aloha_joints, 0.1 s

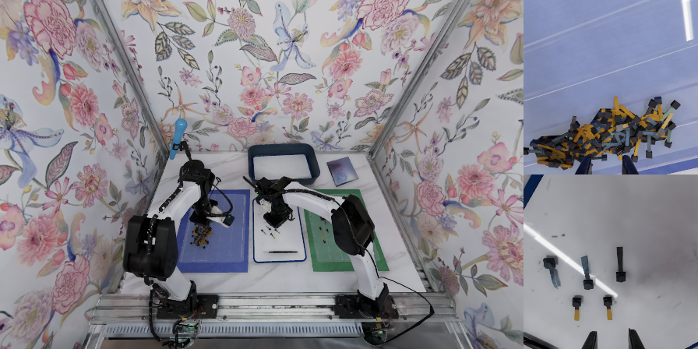R joints 46 123 100 -67 0 2, 287 -8 54, -1 -1 -100, 69 -73 1, 20. L joints -9 94 68 -65 0 101, 278 266 91, 0 0 -100, -94 33 0, 21. Camera -138 65 873, 64 -1 -76, 0 -100 1
[-0.154, 1.633, 1.189, -1.136, 0.008, 1.767, 0.22, 0.806, 2.150, 1.749, -1.175, 0.003, 0.038, 0.21]

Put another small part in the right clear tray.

[-0.154, 1.633, 1.189, -1.136, 0.008, 1.767, 0.22, 0.818, 2.189, 1.731, -1.135, 0.003, 0.023, 0.22]
